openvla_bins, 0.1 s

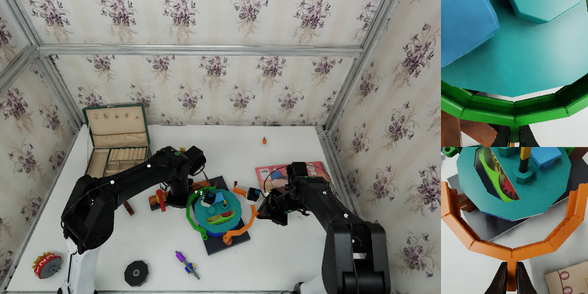R 131 221 848, -58 45 68, 16 -75 64, 9. L -132 195 883, -3 65 76, -17 75 -64, 9. Camera 867, 2 -65 -76

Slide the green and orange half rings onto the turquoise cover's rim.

128 128 128 128 128 128 0 128 128 128 128 128 128 0
